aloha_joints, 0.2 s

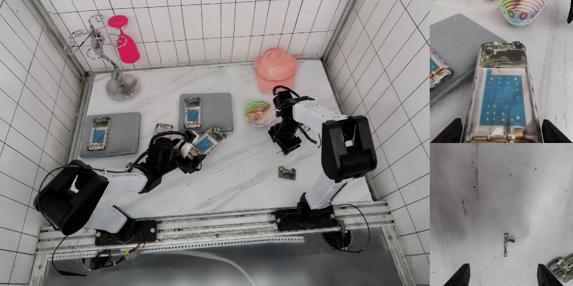R joints 8 96 58 -54 0 73, 267 -265 40, -4 0 -100, -91 -41 4, 61. L joints -39 83 20 33 9 5, 262 56 74, 56 -67 -50, -77 -64 0, 73. Camera -161 7 901, 47 -2 -88, -8 -100 -1
[-0.677, 1.446, 0.347, 0.572, 0.153, 0.092, 0.79, 0.138, 1.678, 1.020, -0.941, -0.001, 1.280, 0.66]

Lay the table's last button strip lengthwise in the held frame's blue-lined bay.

[-0.677, 1.446, 0.347, 0.572, 0.153, 0.092, 0.34, 0.136, 1.678, 1.020, -0.941, -0.001, 1.280, 0.25]
